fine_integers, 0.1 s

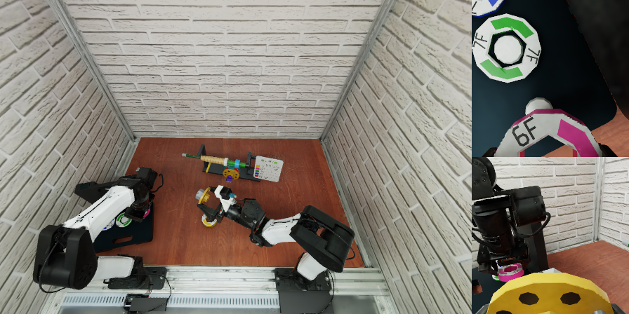R 227 52 223, 43 90 10, 90 -43 -6, 76. L 236 340 98, 13 37 -92, 97 -23 4, 66. Camera -112 -58 881, 63 0 -78, 1 -100 0
22740,5166,22327,-14560,-8556,-15508,7560,23573,34040,9802,-22540,-17991,-4995,6590

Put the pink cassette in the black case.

22738,5166,22331,-14559,-8556,-15508,6861,23464,35612,8188,-21679,-17659,-5679,5910
